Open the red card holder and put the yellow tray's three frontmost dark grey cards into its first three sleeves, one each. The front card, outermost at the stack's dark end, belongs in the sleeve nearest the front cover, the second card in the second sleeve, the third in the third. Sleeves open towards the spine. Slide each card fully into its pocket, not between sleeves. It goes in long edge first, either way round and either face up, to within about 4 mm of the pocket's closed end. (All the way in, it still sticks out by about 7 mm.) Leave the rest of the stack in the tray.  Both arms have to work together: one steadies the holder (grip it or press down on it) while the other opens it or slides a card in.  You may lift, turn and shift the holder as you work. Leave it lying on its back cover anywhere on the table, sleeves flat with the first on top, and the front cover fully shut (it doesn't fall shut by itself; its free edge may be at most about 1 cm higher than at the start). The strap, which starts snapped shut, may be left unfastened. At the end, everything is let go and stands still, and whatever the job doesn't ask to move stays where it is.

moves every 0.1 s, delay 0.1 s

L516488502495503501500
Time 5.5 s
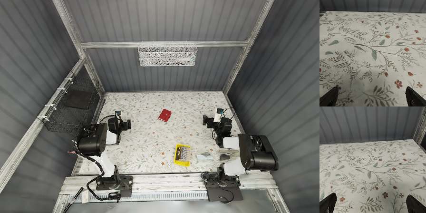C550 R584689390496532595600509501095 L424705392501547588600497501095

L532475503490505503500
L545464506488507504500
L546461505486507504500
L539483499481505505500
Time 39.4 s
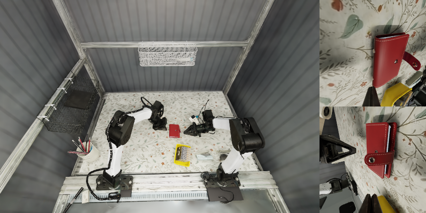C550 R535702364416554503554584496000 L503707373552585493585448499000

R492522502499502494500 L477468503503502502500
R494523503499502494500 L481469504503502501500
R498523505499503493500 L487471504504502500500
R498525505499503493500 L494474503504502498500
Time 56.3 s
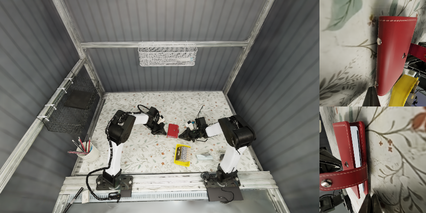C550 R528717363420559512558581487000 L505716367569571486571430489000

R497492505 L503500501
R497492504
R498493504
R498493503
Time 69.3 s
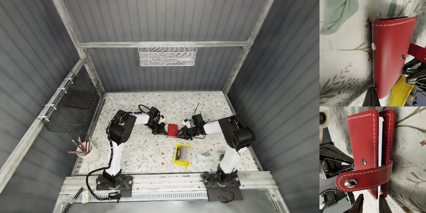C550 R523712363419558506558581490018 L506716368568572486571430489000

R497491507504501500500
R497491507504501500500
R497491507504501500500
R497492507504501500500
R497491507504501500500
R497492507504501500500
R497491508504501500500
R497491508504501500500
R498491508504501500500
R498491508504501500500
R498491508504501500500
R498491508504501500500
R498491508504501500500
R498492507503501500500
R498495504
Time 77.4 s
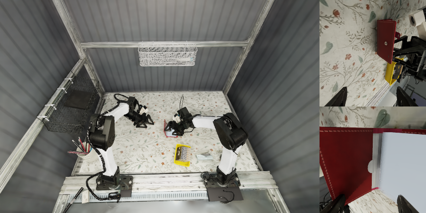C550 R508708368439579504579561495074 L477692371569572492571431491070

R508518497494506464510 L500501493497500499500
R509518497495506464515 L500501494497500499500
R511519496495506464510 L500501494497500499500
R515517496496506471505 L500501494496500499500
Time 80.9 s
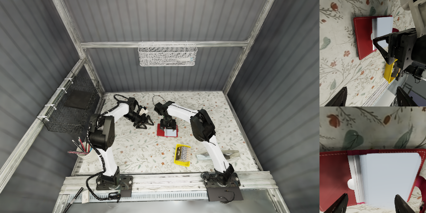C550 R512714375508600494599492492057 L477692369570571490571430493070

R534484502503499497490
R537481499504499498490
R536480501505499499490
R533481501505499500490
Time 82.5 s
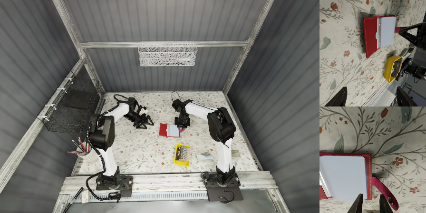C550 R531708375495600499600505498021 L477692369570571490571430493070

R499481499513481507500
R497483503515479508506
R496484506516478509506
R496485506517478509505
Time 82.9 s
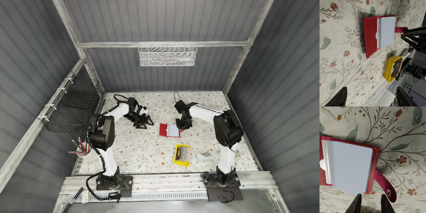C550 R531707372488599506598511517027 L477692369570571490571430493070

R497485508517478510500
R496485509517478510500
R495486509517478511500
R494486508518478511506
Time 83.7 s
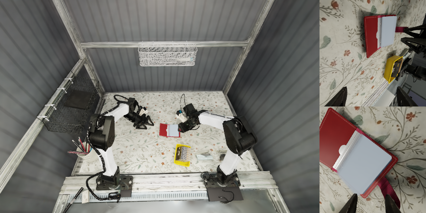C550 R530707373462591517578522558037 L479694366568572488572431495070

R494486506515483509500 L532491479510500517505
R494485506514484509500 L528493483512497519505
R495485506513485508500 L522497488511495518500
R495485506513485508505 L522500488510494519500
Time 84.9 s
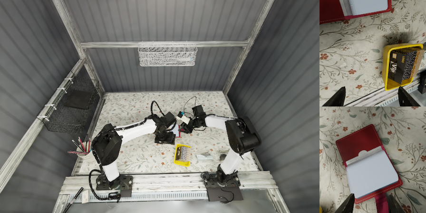C550 R529704375434573518540515590046 L510696338525597497594475477074

R496498498506489505500 L513504497510493513500
R496499497505490505500 L510501501510493511500
R497498498504491504500 L510499502510494510500
R498499498504492504500 L511500501510495510500
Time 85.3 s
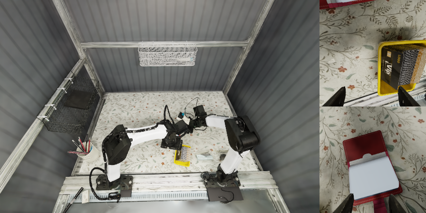C550 R528704374428568514529511595046 L515698334514599502597487479074

R498498499503494503500 L511501498509496509500
R498497499503495503500 L507501499508496508500
R498497499502496503500 L505499502508496507500
R498498500501496503500 L505498503508496506500
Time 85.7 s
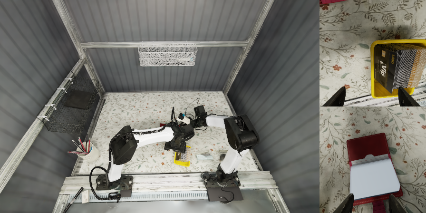C550 R528704374426566513523507597046 L519699331508600504597493479074

R498499499501496502500 L506498503508497506500
R498499499500497502500 L506499502508497506500
R498497500500498502500 L505499503508498505500
R499497501503492504506 L502498505507498504500
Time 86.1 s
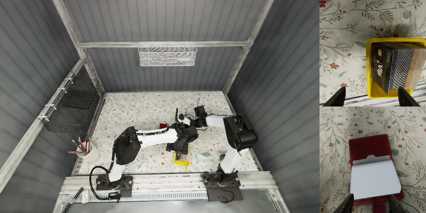C550 R528705374424564511520506598046 L521700329504600506598497479074

R499497501507487507506 L500497507507498503500
R498497501506488506500 L500496508507498502500
R497494499504492504500 L501497508507498502500
R496492498501495503500 L501497508507498502500
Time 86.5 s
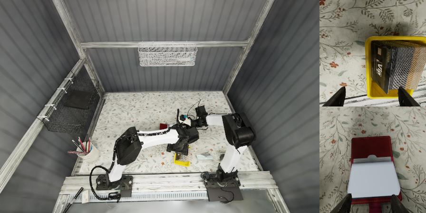C550 R528706374421560507510501599052 L521700329503600506598498479074

R496493499500498502500 L501497508507498502500
R497494500 L501497508507498502500
R498495500 L501497508507498502500
R498495500 L501497508507498502500
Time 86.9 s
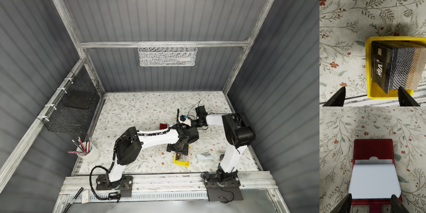C550 R528705374420559507508500600052 L521700329503600506598498479074

R498495500 L501497507507498502500
R498495500 L501497507506498502500
R498495500 L501497506506499502500
R498495500 L501498506505499502500
R498496500 L500498506505499501500
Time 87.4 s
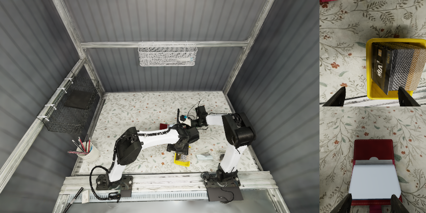C550 R528705374419559506508500600052 L521700330503600508598499480074

R499497500 L501498505505499501500
R500498500 L500498505505499501500
R500498500 L500498505505499501500
R500498500 L500498505505499501500
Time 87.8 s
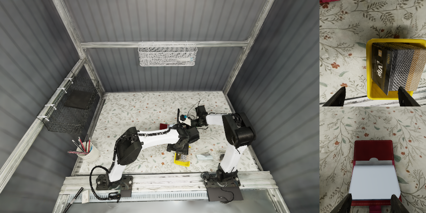C550 R528705374419559506508501600052 L521700330503600508598499480074

R500498500 L500498505505499501500
R500498500 L501498505504499501500
R500498500 L501498504504499501500
R500498501 L501499503
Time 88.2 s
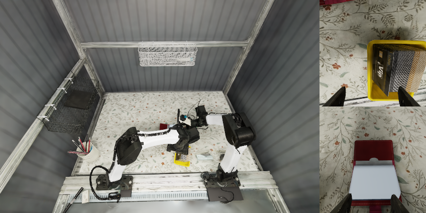C550 R528705374419559506508501600052 L521699330502599510598500481074

R500498501 L501499503
R499498501 L501499502
L501499502
L501499502
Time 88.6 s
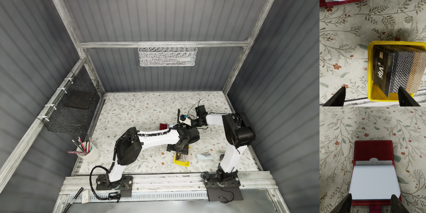C550 R528705374419559506508501600052 L521699331501599511598501481074

L501499502
L501503501501501500500
L501506501
L502506501
L501509500501502500500
L500512499500503501500
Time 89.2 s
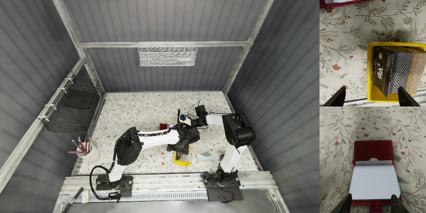C550 R528704374419559506509502600052 L521700331502599512598500481074

L499512499500503501500
L499511499
L499510499
L499509500
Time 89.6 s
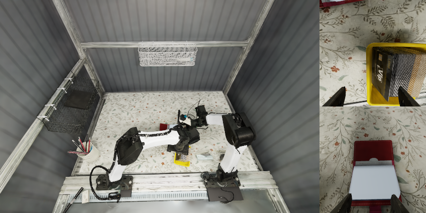C550 R528704374419559506509502600052 L521701331502599512598500480074

L499509499
L499509499
L499509499
L498509499
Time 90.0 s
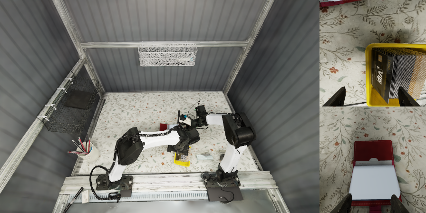C550 R528704374419559506509502600052 L522702331502599512598500480074

L498508499
L498507499
L499506499
L499506499
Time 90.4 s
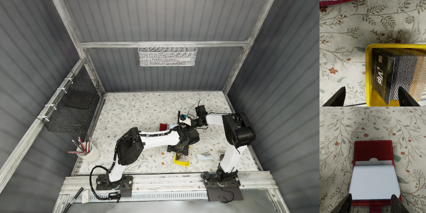C550 R528704374419559506509502600052 L522703331502599512598500480074

L498506499
L498506499
L498506499
L498506499
L498505499
L499504500
L500503500
L500502500
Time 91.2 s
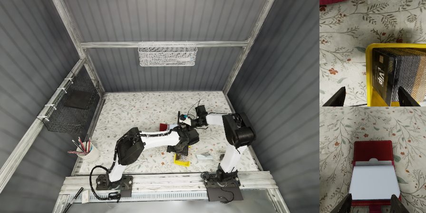C550 R528704374419559506509501600052 L521704331502599512598501479074

hold
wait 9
L500500500500500500495
L500500500500500500495
L500500500500500500492
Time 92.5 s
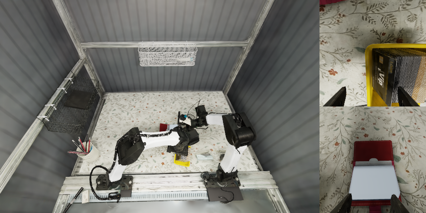C550 R528704374419559506509501600052 L521704331502599512598501478070

L500500500500500500495
hold
hold
hold
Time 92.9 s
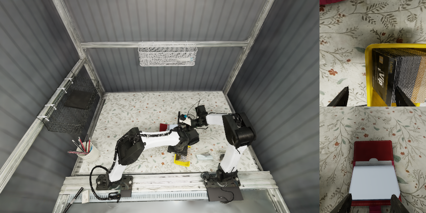C550 R528704374419559506509501600052 L521704331502599512598501478064

hold
L500500500500500500495
L500500500500500500495
L500500500500500500491
L500500500500500500493
hold
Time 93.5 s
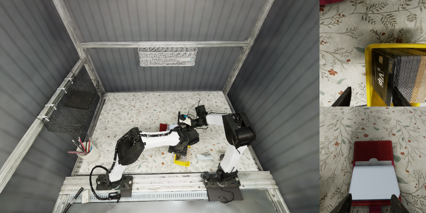C550 R528704374419559506509501600052 L522704330502599512598501478054

hold
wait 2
L498500500500500500495
L498500500500500500495
L498500500500500501490
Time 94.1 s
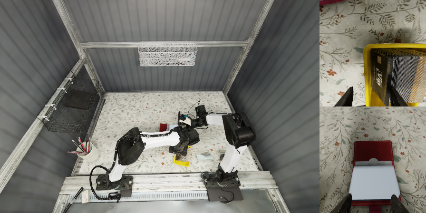C550 R528704374419559506509501600052 L522704330503599512598500478048

L497500500500500501492
L497500500
L496500500
L496500500
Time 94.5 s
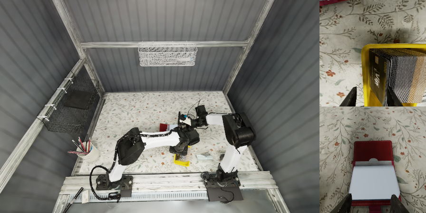C550 R528704374419559506509501600052 L522704331503599512598500478042

L496500500
L496500500
L496500500
L496500500
L496500500
L496500500
L496500500
L497500500
L497500499
L497500499
L497500499
L497500500
L497500500
L497500499
L497500499
L497500499
L497500500
L497500500
L497500499
L497500499
L497500499
L497500500
L497500499
L497500499
L497500499
L497500500
L497500500500499501495
L497500499500500501495
L498499499500500501491
L502497500500500499493
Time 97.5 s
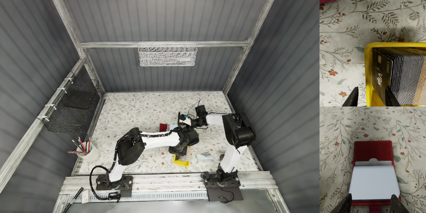C550 R528704374419559506509501600052 L519705330499599511597504478033

L507495502500499497500
L509495503500499496500
L510495503501500496500
L510495502501500495500
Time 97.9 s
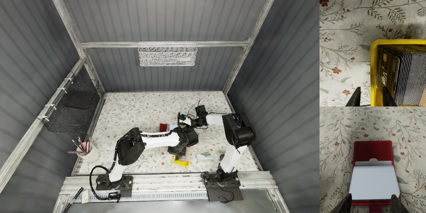C550 R528704374419559506509501600052 L519705330498599511597505478031

L511495502501500495495
L511495503501500495495
L511494503501499495490
L511494503501499495493
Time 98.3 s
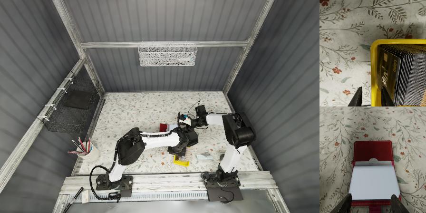C550 R528704374419559506509501600052 L519706330498599511597505478023

L511494503501500495500
L511494503501499495500
L511494503501499495500
L511494503501499495500
L511493503501499495495
L511492503501500495495
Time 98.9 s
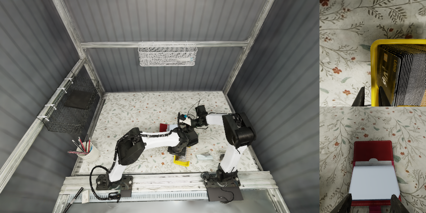C550 R528704374419559506509501600052 L519706330498599511597505478016

L511492503501500495491
L511492503501500495492
L511493503501499495500
L511492502501500495500
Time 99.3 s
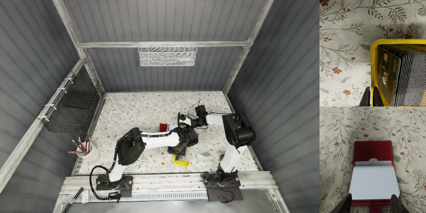C550 R528704374419559506509501600052 L519706330498599511597505478005

L511493502501500495500
L511493503501499495500
L510493503501499495500
L510493503501499495500
L511493503501500495500
L510493503501500495500
L511493503501499495500
L511493502501500495500
L511493502501500495495
L510493503501499495495
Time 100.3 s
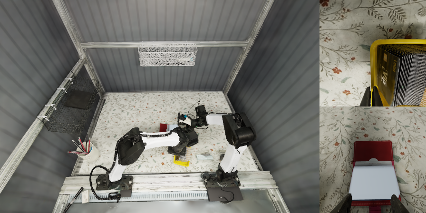C550 R528704374419559506509501600052 L519706330498599511597505478000

L510493503501499495500
L510493503501499495500
L511493503501500495500
L510480503501500495505
L510466502501500496500
L507456501500500496500
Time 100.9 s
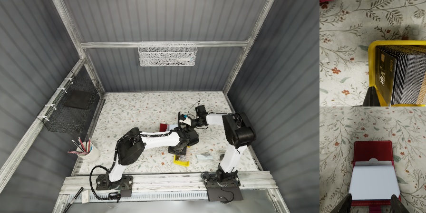C550 R528704374419559506509501600052 L521702330500599512597503478000

L503451499
L497465498
L495477496
L495487496
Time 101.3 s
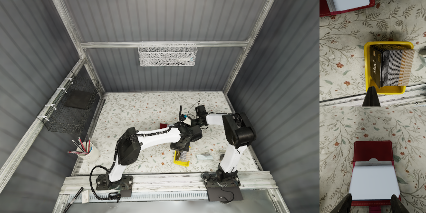C550 R528704374419559506509501600052 L522693331501599512597502478000

L498490496
L500490497
L502490498
L502490499
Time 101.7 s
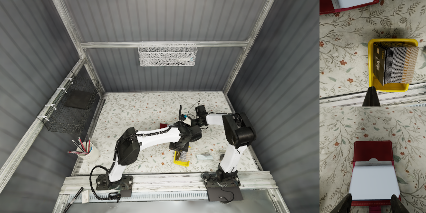C550 R528704374419559506509501600052 L521693331499599512597503478000

L502490499
L503490499
L503490498
L503490498
L503490499
L503490499
L503490499
L503490499
L503490499
L503490499
L503492498
L502495498
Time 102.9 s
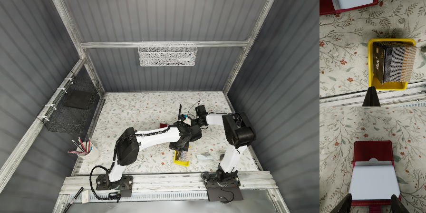C550 R528704374419559506509501600052 L521690331502599512597501478000

L501499498
hold
hold
L500507499499500500515
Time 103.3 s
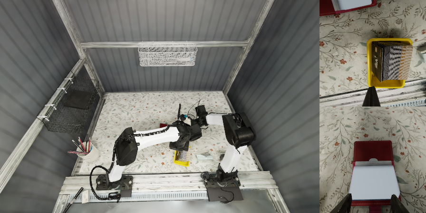C550 R528704374419559506509501600052 L522690330502599512597501478000

L500514500500500500515
L499519500500500501525
L499524500500500501516
L500524501500500500523
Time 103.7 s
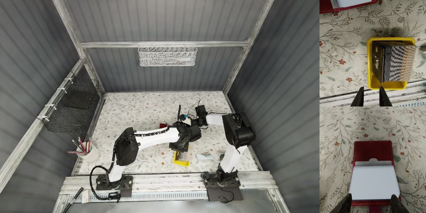C550 R528704374419559506509501600052 L521693330501599512597501478029

L501525501500500500516
L502520501500500500508
L503518501501500499516
L502519501500500500515
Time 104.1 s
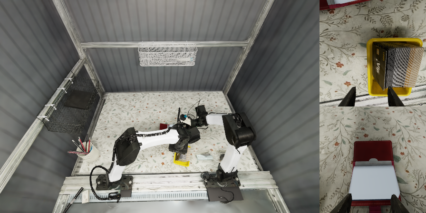C550 R528704374419559506509501600052 L521697330502599512597500478052

L499521501500500501508
L500518501
L500518500
L499517500
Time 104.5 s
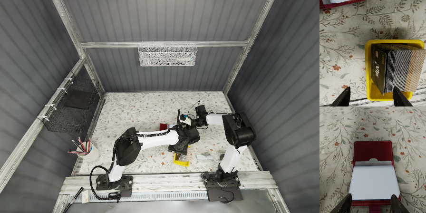C550 R528704374419559506509501600052 L521699330503599512597500478060

L499517500
L498518500
L499517500
L498518500
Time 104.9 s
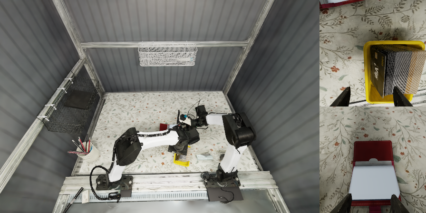C550 R528704374419559506509501600052 L522701330504599512597499478060

L498517500
L497517500
L497516499
L497516499499500503500
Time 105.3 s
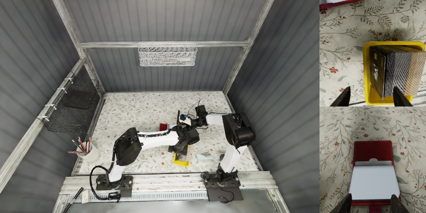C550 R528704374419559506509501600052 L522701330504599513597499478060

L497514500499500503500
L498513500
L498513500
L498513500
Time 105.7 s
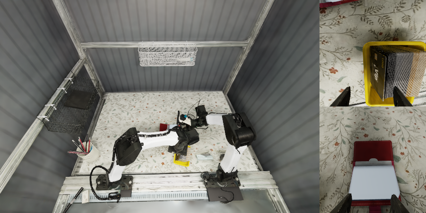C550 R528704374419559506509501600052 L522702330504599513597499478060

L497513500
L497511500
L498509500
L498508500
